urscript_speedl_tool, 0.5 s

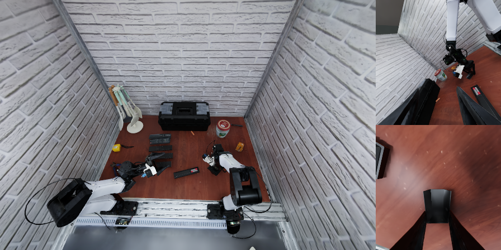R 178 916 347, -5 100 7, 69 -2 72, 40. L -129 690 320, 94 -17 30, 33 70 -63, 69. Camera 932, 0 77 64, 100 1 0

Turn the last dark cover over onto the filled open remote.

speedl(in_tool([0.008, -0.004, -0.080, 0.04, 0.02, 0.04]), a=5) # right
rq_move(175) # right
speedl(in_tool([0.000, 0.000, 0.000, 0.00, 0.00, 0.00]), a=5) # left
rq_move(65) # left
